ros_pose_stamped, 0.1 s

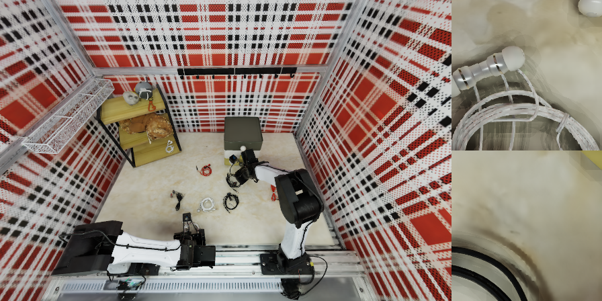R 398 -137 24, 36 32 -88, 67 -75 0, 6. L 114 91 18, 60 12 -79, 14 -99 -4, 68. Camera -51 -69 794, 64 0 -77, -1 -100 -1
right_pose: {position: {x: 0.3984, y: -0.1369, z: 0.0241}, orientation: {x: -0.905, y: -0.345, z: -0.233, w: 0.090}}
right_gripper: {position: 0.0058}
left_pose: {position: {x: 0.1140, y: 0.0906, z: 0.0180}, orientation: {x: -0.944, y: -0.063, z: -0.321, w: 0.041}}
left_gripper: {position: 0.0680}

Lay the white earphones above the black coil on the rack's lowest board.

right_gripper: {position: 0.0000}
left_pose: {position: {x: 0.1146, y: 0.0834, z: 0.0239}, orientation: {x: -0.944, y: -0.064, z: -0.324, w: 0.026}}
left_gripper: {position: 0.0272}
